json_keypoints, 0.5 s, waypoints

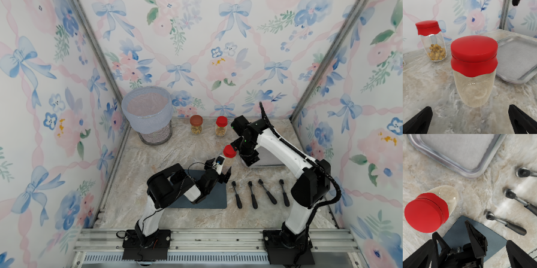R 324 -127 179, 13 -1 -99, -84 -53 -10, 87. L 337 -39 77, 83 -50 -26, -52 -85 -3, 93. Camera -117 74 901, 63 0 -78, 0 -100 1
{"right": {"points": [308.4, -126.3, 298.3, 368.7, -98.9, 184.9, 278.4, -155.3, 173.7]}, "left": {"points": [237.4, 20.6, 108.4, 307.5, -87.0, 75.6, 366.2, 9.2, 79.2]}}

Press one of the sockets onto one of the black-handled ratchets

{"right": {"points": [187.2, -114.5, 238.0, 248.4, -81.9, 134.2, 235.4, -149.2, 128.2]}, "left": {"points": [211.7, 112.2, 186.3, 261.7, 42.4, 95.8, 297.7, 100.0, 96.8]}}
